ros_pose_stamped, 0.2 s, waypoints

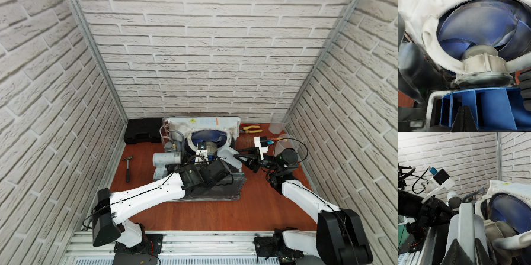R 286 -108 295, 21 97 9, 97 -19 -17, 16. L 271 44 247, 82 3 -57, 2 -100 -2, 0. Camera -95 53 861, 66 0 -75, 2 -100 2
right_pose: {position: {x: 0.2856, y: -0.1084, z: 0.2947}, orientation: {x: -0.560, y: -0.378, z: -0.530, w: 0.513}}
right_gripper: {position: 0.0158}
left_pose: {position: {x: 0.2708, y: 0.0435, z: 0.2473}, orientation: {x: -0.886, y: -0.004, z: -0.463, w: 0.013}}
left_gripper: {position: 0.0000}

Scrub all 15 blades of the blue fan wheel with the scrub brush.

right_pose: {position: {x: 0.2884, y: -0.1046, z: 0.2855}, orientation: {x: -0.557, y: -0.380, z: -0.534, w: 0.511}}
right_gripper: {position: 0.0000}
left_pose: {position: {x: 0.2681, y: 0.0399, z: 0.2406}, orientation: {x: -0.892, y: 0.003, z: -0.453, w: 0.010}}
